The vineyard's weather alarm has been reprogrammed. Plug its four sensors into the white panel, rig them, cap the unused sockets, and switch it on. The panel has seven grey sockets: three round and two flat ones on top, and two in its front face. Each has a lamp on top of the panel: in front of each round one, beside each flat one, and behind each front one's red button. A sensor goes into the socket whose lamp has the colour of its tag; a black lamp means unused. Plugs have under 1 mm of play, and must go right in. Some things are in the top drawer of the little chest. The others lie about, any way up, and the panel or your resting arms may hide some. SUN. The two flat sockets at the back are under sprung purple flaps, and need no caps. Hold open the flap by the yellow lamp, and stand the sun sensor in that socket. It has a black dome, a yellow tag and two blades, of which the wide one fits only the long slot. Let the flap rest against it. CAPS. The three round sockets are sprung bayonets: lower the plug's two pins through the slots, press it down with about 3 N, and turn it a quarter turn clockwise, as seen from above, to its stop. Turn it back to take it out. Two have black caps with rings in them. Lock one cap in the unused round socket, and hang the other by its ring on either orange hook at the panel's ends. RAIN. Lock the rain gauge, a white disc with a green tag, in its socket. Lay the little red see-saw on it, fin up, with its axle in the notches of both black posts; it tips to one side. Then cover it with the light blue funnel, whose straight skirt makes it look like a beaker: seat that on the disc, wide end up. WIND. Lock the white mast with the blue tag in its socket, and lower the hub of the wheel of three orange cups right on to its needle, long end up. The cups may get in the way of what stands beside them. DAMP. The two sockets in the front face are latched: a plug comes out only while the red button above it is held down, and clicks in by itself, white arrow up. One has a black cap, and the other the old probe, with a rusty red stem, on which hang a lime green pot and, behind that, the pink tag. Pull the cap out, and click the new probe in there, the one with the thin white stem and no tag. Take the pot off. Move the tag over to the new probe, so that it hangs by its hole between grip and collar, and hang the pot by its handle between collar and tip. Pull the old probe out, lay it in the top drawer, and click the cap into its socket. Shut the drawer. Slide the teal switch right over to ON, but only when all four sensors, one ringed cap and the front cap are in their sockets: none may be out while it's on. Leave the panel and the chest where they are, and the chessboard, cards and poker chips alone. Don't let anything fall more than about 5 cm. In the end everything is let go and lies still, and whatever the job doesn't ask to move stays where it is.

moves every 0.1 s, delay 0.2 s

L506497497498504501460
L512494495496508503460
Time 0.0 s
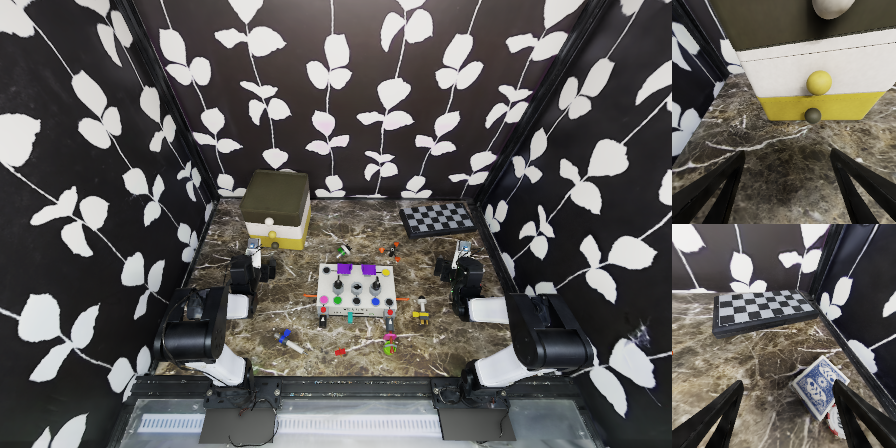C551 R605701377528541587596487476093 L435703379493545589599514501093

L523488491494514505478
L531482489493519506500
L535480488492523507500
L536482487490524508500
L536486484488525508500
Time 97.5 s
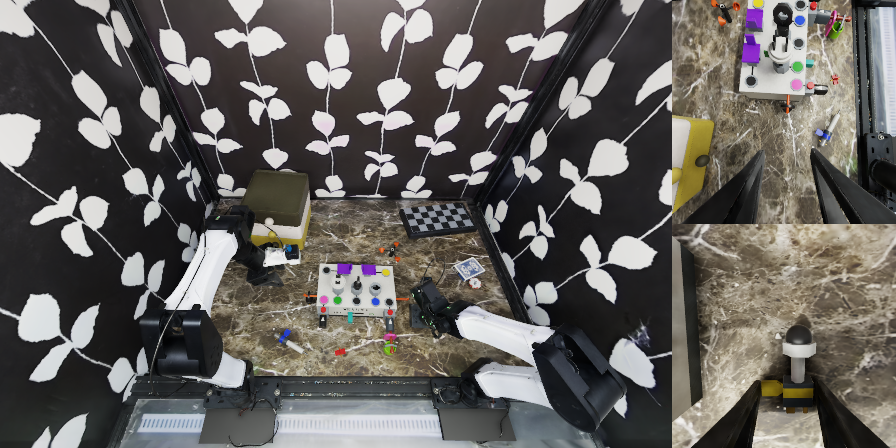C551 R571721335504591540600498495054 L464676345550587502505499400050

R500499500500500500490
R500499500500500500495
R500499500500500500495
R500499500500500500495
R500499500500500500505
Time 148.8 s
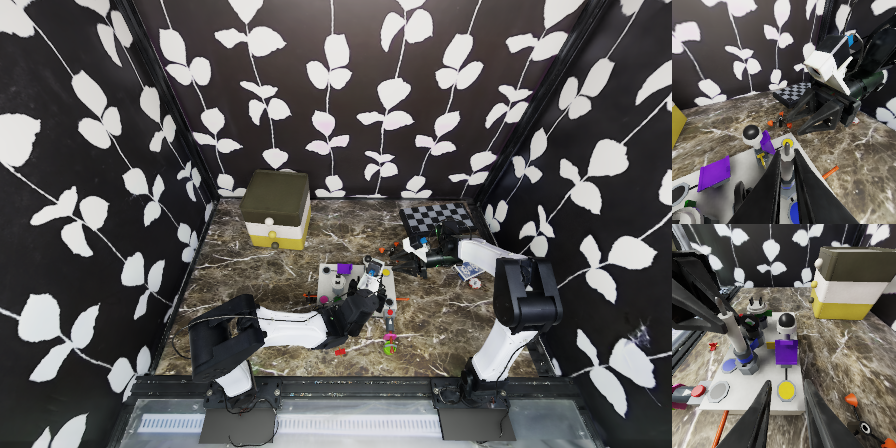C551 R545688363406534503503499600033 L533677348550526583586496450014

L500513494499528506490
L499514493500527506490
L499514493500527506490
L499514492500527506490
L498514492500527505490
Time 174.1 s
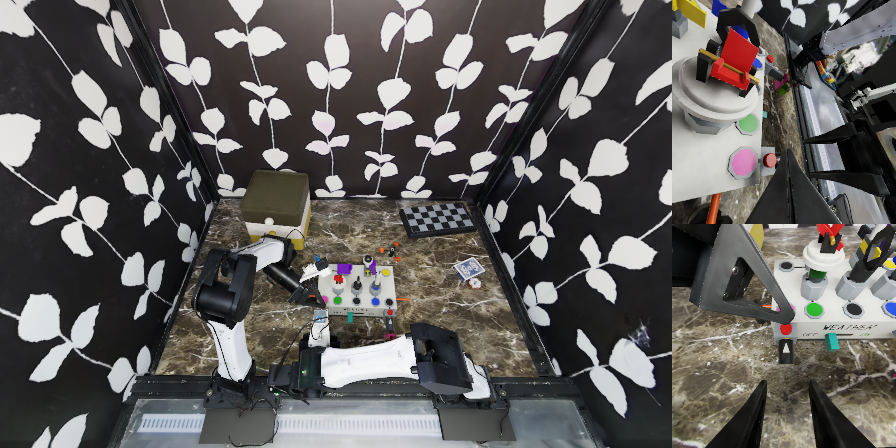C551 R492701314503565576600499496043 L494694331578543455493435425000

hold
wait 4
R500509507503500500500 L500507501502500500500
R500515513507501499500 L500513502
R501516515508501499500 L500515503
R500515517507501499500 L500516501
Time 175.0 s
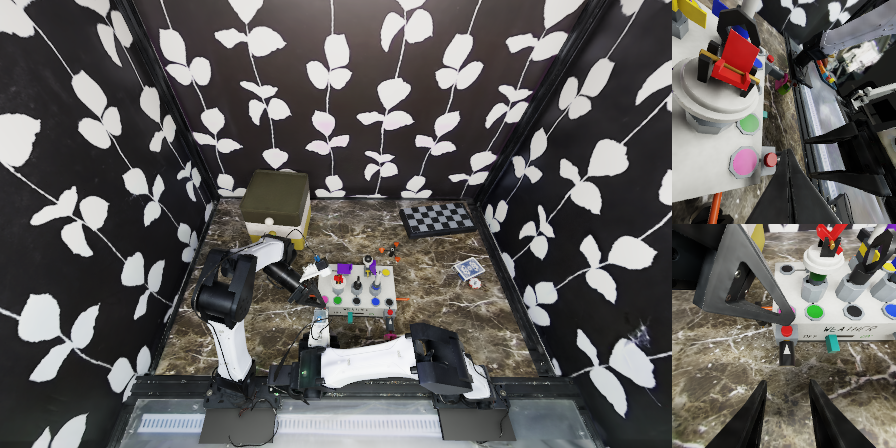C551 R492701315503563577600500496043 L494695331578544455493436424000

R499510518505500501500 L499516499
R497506519504500502500 L499517497
R498506518503500501500 L499517496
R498504513 L499516496497500501500
R500504511 L499518496496500501500
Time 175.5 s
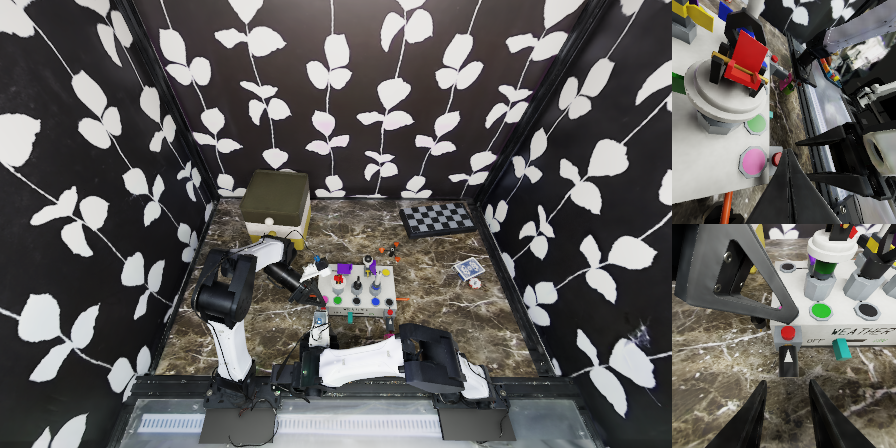C551 R492707319503558581600500496043 L494696332578545457492439421000

R503505510 L499520495495500501500
R504506510501501497500 L499520495495500501500
R505505511501501497500 L499517495495500501500
R505505512501501497500 L499514496496500501500
R504503510 L500513496496500501500
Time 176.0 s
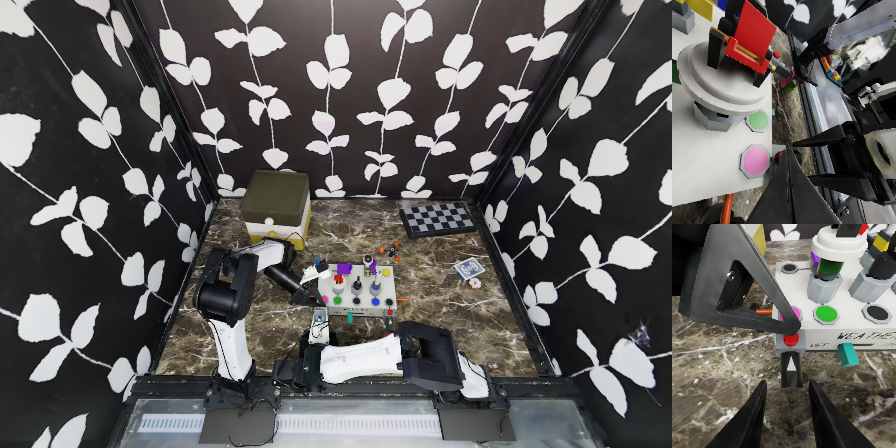C551 R491708321502557582600501496043 L493698332578545457492438422000

R504502509 L500512496496500501500
R503502507 L499512496496500501500
R503502506 L499511496496500501500
R503502506 L500508497
R504502506 L499506498
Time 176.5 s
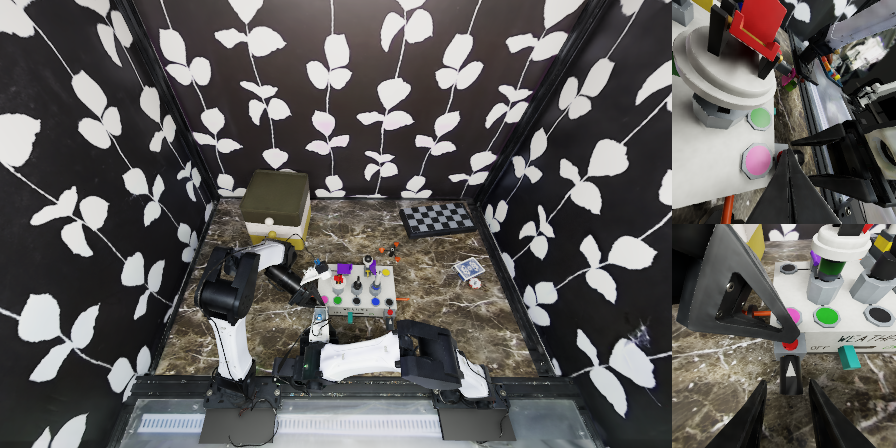C551 R492709322503557582600501496043 L493700332578544456493437423000

R503502506 L499506498
R502502504 L499506498
R501501501 L499506498
L499506498
L499506498
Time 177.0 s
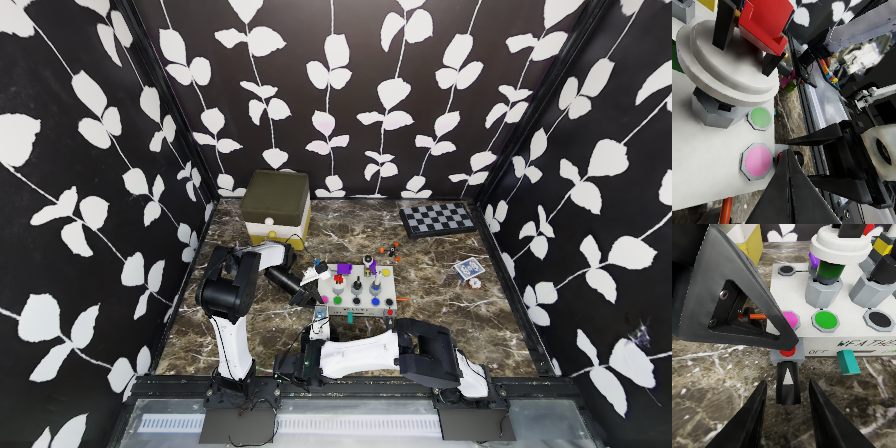C551 R492709324504557582600499495043 L494700332579543456493436424000

R500499499500500500468 L498506498
R499499499500500500468 L498506498
R499499499500500500483 L498506499
R499499500500500500491 L498506498
R500499500500500500491 L498506498
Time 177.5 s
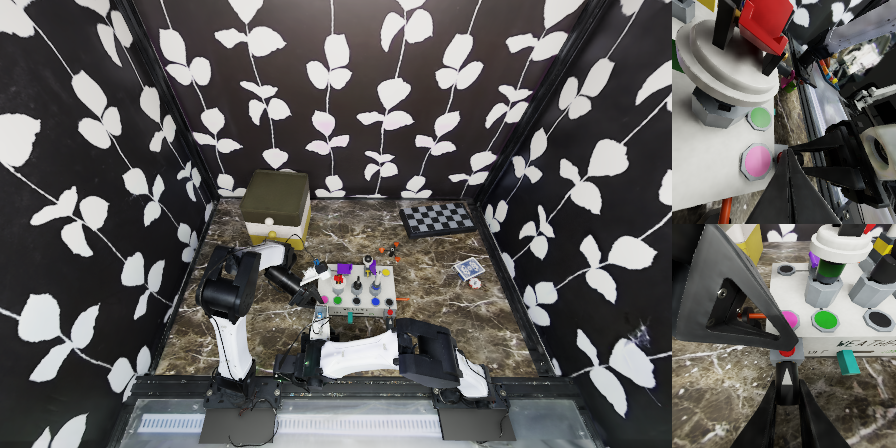C551 R493709324505557582600499495021 L494700332579542456493435424000

R500499500500500500491 L498506498
L498506498
L498506498
L498506499
L498506499
L498506499
L498506499
L498506499
L498506499
R500500498 L498506499
R500501496 L498506499
R500501495 L498506499
R500501495 L498506499
R500501494 L498506499
R500501492 L498506498
R500501493 L498506498
R500501493 L498506499
R500501495 L498506499
R500501496 L498506499
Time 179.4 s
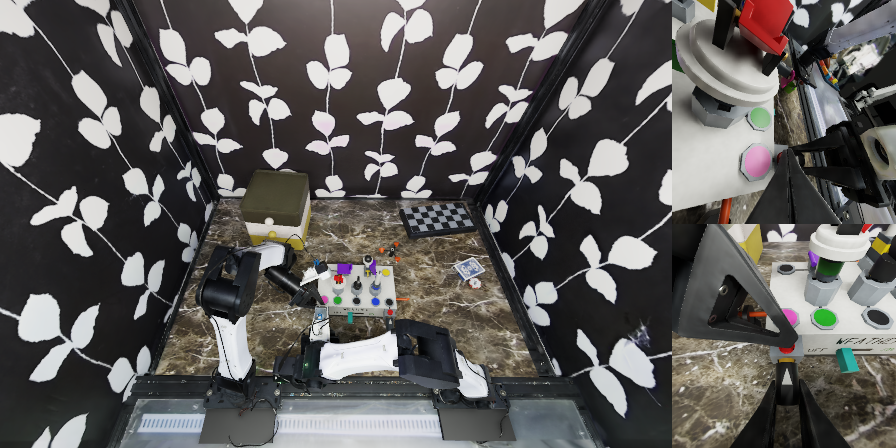C551 R493709323505556582600498495021 L494700332580542457493435424000

R500501496 L498506499
R500501496 L498506499
R500501496 L498506499
R500501497 L498506499
L498506499
L498506499
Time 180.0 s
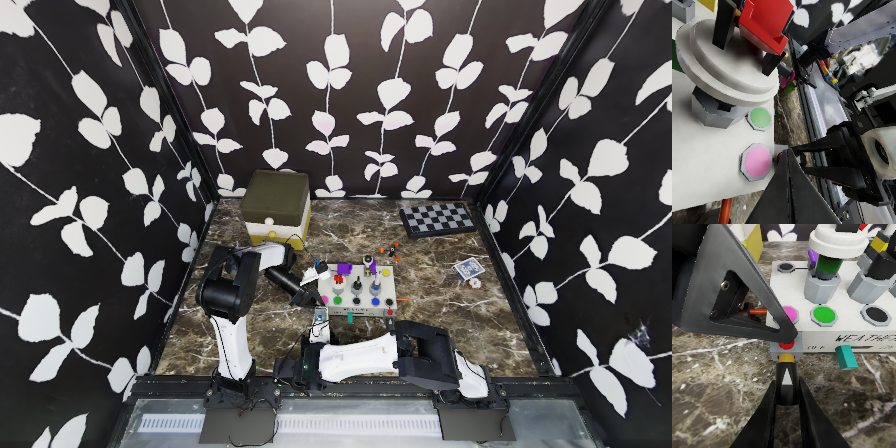C551 R493709322505556582600498495021 L494700332580542457493435424000

L498506499
R500500499 L498506499
L498506499
R500500496 L498506499
R500500494 L498506499
R500501492 L498506499
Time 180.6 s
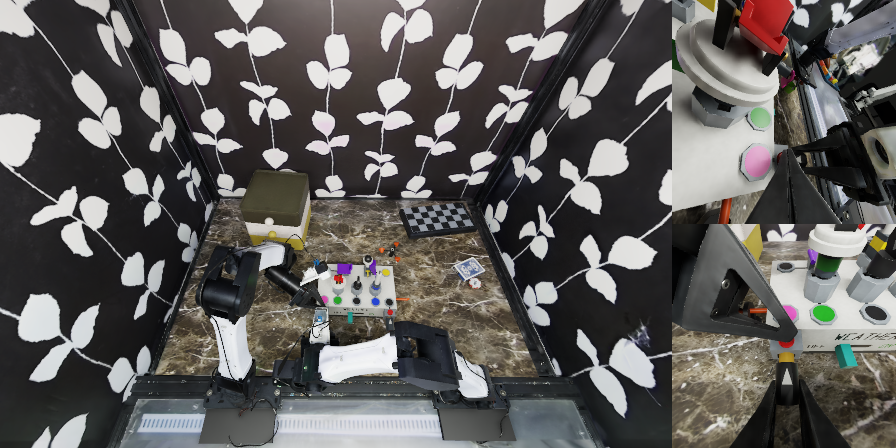C551 R493709321505556582600499495021 L494700332580542457493435424000

R500501491 L498506499
R500500493 L498506499
R500500492 L498506499
R498500491 L498506499
R497499492 L498506499
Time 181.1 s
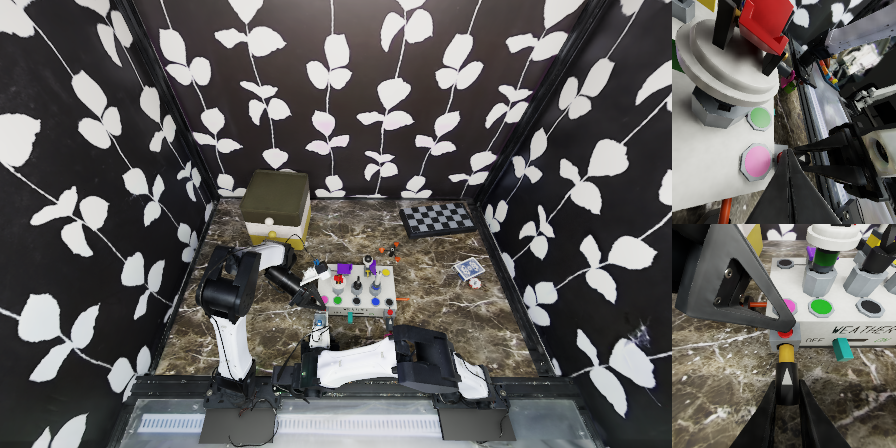C551 R493710319505556582600497495021 L494700332580542457493435424000

R497499495 L498506499
R498499498 L498506499
L498506499
R498500499 L498506499
R498500499 L498506499
